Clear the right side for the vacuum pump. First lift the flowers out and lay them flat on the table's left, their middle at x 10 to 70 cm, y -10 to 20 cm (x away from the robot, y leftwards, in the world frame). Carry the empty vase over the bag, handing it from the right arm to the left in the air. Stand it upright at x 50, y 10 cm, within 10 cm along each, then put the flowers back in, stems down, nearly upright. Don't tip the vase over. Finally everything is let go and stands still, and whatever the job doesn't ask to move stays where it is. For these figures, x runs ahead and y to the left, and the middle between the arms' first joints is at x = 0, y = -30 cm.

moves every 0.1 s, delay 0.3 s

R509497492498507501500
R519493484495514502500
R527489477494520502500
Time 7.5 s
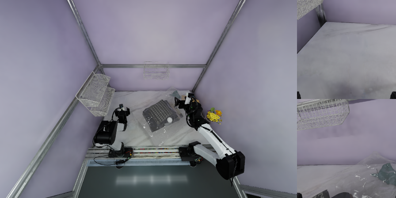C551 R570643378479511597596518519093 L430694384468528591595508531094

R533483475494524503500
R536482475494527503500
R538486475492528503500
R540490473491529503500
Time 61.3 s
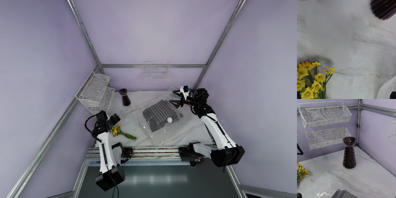C551 R544623364410510542543501590093 L423677336493582557569463562093

L501512479489505489500
L502509482492504490500
L502507485493503491500
L504506487494503492500
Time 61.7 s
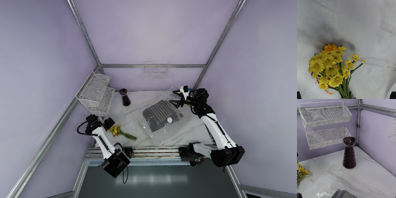C551 R544623364410510542543501590093 L417683329501590543562466571093

L506505489495503492500
L506504490495503492500
L506504490495502492500
L506505490495502491500
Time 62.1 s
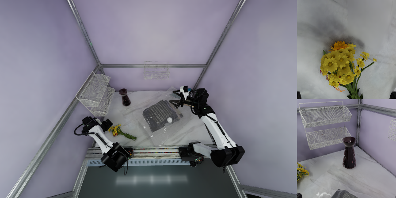C551 R544623364410510542543501590093 L413685326503592539561467572093

L507504490495501492500
L510503492496502492500
L512501494497502493500
L512501494497502493500
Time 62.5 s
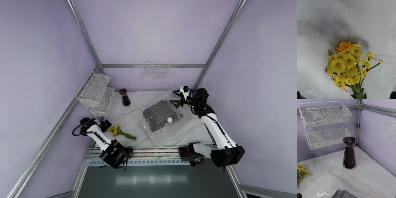C551 R544623364410510542543501590093 L411686324505593537559468574093

L512501494497502493500
L512501494497501493500
L512501495498501494500
L510501496499501495500
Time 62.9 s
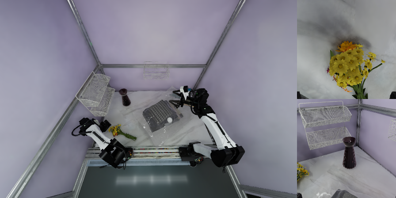C551 R544623364410510542543501590093 L411686324505593537560468573093

L506500498499501497500
L503500499
hold
hold
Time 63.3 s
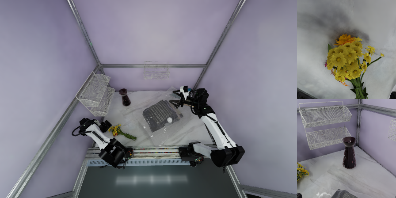C551 R544623364410510542543501590093 L413686323510593535559466573093

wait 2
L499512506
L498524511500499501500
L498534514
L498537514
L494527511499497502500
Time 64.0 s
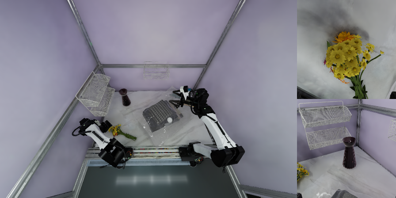C551 R544623364410510542543501590093 L414688324511593535560466573093

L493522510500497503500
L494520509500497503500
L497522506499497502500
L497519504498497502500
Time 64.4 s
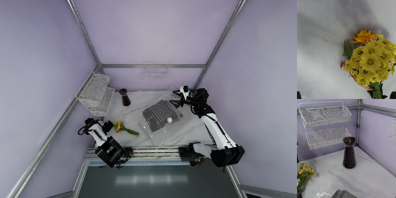C551 R544623364410510542543501590093 L414697328513593535559465572093

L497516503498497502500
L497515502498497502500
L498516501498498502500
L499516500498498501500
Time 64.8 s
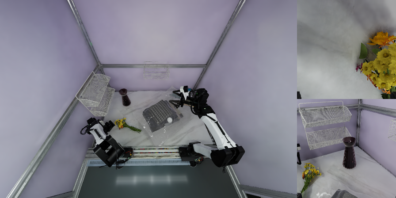C551 R544623364410510542543501590093 L414700330512593535559465573093

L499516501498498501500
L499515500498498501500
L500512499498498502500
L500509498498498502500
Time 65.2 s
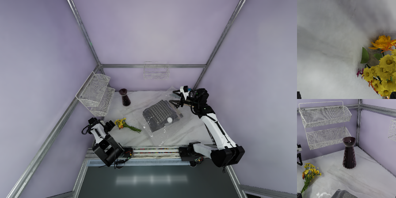C551 R544623364410510542543501590093 L414703331512593535559465573093

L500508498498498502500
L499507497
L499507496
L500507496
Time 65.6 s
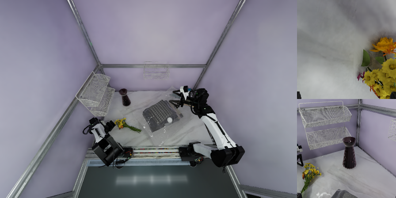C551 R544623364410510542543501590093 L414704331511593535559465573093

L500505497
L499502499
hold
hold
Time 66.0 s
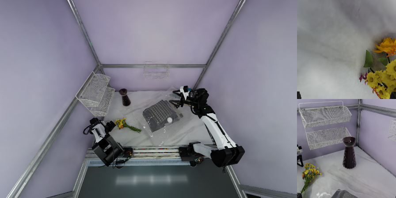C551 R544623364410510542543501590093 L415706330510594533558467574093

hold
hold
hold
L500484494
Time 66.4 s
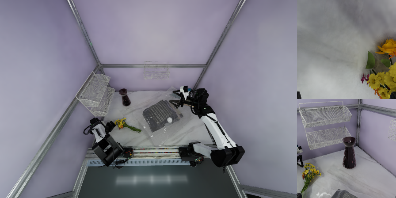C551 R544623364410510542543501590093 L414706331509594533558468575093

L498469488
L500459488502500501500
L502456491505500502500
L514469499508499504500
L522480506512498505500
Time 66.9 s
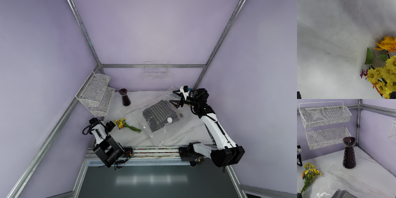C551 R544623364410510542543501590093 L413698329506593536558468575093

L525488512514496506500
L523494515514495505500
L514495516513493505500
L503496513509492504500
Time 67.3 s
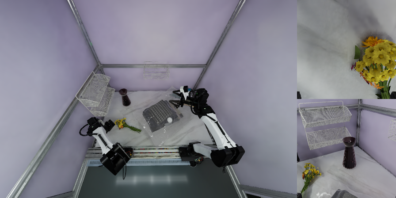C551 R544623364410510542543501590093 L418692329499589545561465571093

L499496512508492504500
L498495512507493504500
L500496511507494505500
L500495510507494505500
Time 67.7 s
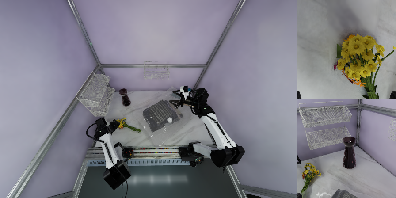C551 R544623364410510542543501590094 L424691332494584554561460569093

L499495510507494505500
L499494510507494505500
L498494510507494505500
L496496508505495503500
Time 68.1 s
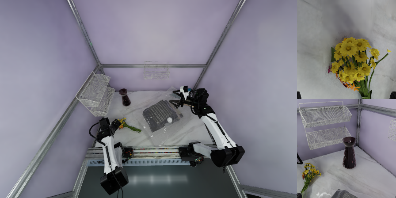C551 R544623364410510542543501590094 L427691334490581558561459568093

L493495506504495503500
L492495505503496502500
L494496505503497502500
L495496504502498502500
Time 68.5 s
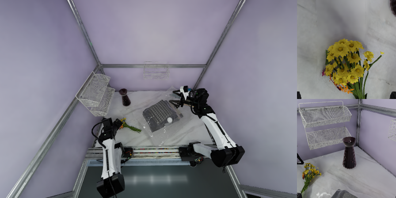C551 R544623364410510542543501590094 L428691336486578561560457568093

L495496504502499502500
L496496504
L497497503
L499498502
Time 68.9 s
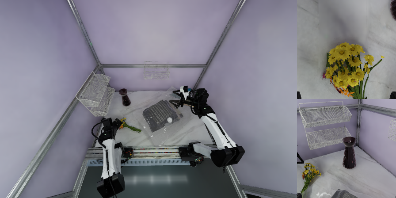C551 R544623364410510542543501590094 L427690336485577562559457568093

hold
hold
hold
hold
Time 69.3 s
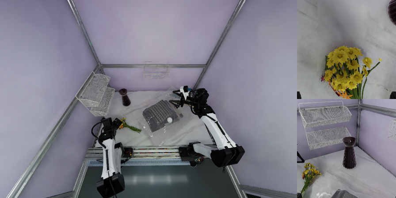C551 R544623364410510542543501590094 L426690337484576563559457568093

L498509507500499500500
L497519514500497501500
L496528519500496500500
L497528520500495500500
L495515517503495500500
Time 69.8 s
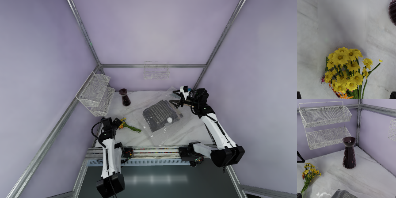C551 R544623364410510542543501590094 L426691339483577562560458568093

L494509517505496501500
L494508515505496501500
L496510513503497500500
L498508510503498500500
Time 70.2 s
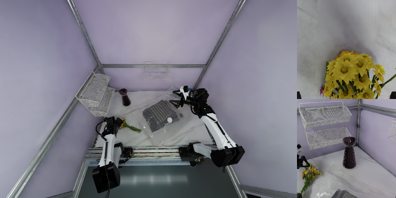C551 R544623364410510542543501590094 L425700343482579559558460571093

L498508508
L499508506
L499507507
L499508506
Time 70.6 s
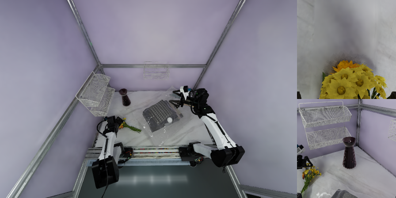C551 R544623364410510542543501590094 L424703346481578560557459571093

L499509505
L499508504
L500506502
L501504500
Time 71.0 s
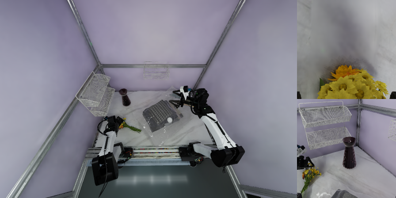C551 R544623364410510542543501590094 L423705348480577561557459571093

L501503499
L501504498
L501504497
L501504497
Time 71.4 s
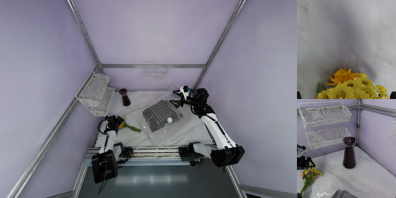C551 R544623364410510542543501590094 L423705350480576562558458570093

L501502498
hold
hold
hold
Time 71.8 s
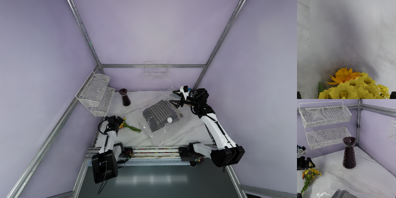C551 R544623364410510542543501590094 L423707349480577561557458571093

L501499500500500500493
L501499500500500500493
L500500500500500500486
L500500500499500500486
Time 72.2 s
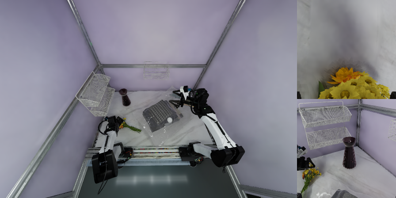C551 R544623364410510542543501590094 L423707349480577561556458571091

L500500500499500500486
L500500500499500500486
L500500500499500500486
L500500500499500500486
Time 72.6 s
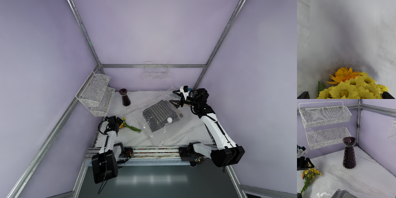C551 R544623364410510542543501590094 L423706349480577561556458571071

L500500500500500500486
L500499501500500500486
L500499501500500500486
L500499501500500500486
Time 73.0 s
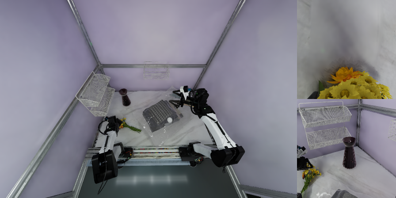C551 R544623364410510542543501590094 L423707349480577561556458571048

L500499501500500500486
L500499501500500500493
L500498501500500500493
L501486490500500500493
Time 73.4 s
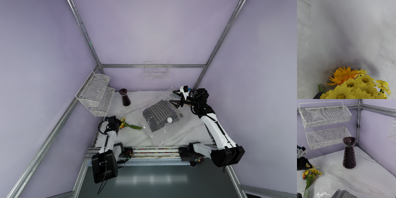C551 R544623364410510542543501590094 L423707349480577560556458572045

L502473480
L503459472502501501490
L504454469502502502490
L506453468501504505490
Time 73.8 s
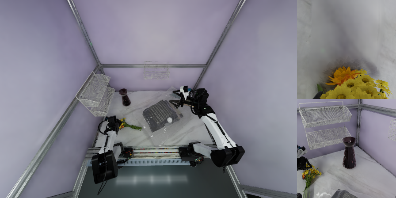C551 R544623364410510542543501590094 L424704347480577560556459572045

L508454468501506507490
L508449471503508510490
L506444473504508513490
L507442480505508515490
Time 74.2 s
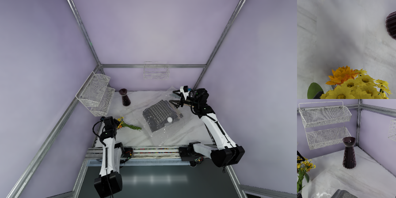C551 R544623364410510542543501590094 L424684340476570568560456567045

L506441485506508516490
L507442494508508518490
L504441500509507519490
L503440511511506520490
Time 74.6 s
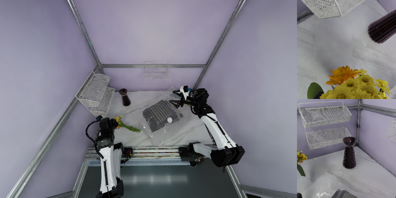C551 R544623364410510542543501590094 L427664334473560575571459558045

L500438519512504521490
L500438528513504522490
L501433534516504522490
L502428537519504522490
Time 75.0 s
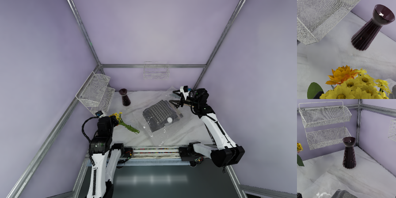C551 R544623364410510542543501590094 L431646335474548584584468545045

L504424538520505522490
L505424539521507522490
L506424539521508522490
L506427541522509522490
